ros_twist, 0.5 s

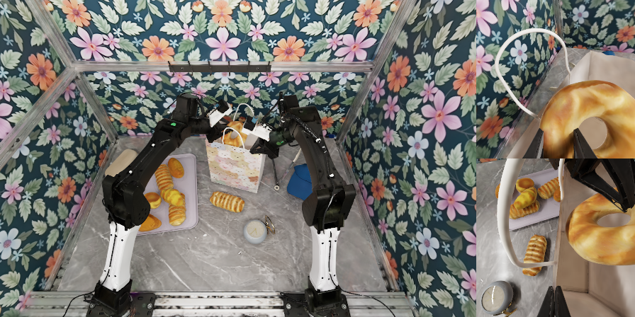R 432 -114 270, 12 69 -71, 98 -19 -2, 2. L 535 -26 284, 39 -82 -41, -92 -36 -16, 26. Camera -105 -61 893, 63 0 -78, 0 -100 0

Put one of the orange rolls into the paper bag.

right_twist: {linear: {x: 0.000, y: 0.000, z: 0.000}, angular: {x: 0.00, y: 0.00, z: 0.00}}
right_gripper: {position: 0.000}
left_twist: {linear: {x: 0.000, y: 0.000, z: 0.000}, angular: {x: 0.01, y: 0.00, z: 0.01}}
left_gripper: {position: 0.000}
